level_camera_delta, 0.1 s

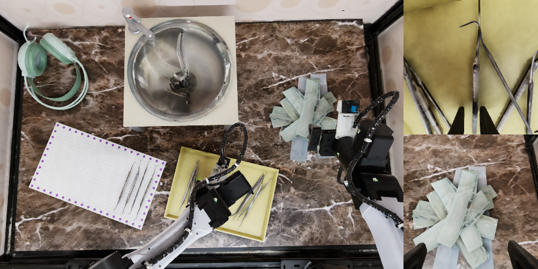R 333 771 122, -1 78 63, 100 -1 2, 94. L 7 864 -60, -3 100 7, 92 5 -38, 16. Camera 885, -2 99 13, 100 2 0

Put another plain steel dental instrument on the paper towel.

R500500500500500500500 L507492505501501494499
